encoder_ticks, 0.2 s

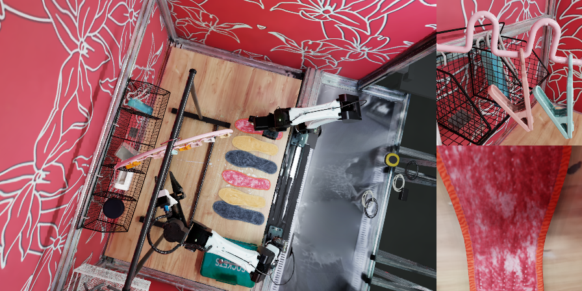R joints 21 70 41 -62 0 23, 162 -245 53, -1 0 -100, -4 -100 0, 70. L joints -10 112 110 1 47 1, 524 92 407, 54 -84 -1, -84 -54 1, 44. Camera 350 20 1314, 3 -9 -100, -96 -27 0
2292,2843,2519,1341,2050,2306,70,1932,3326,3298,2057,2583,2057,44

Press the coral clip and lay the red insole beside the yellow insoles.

2294,2826,2604,1231,2049,2307,70,1932,3327,3297,2050,2580,2055,44
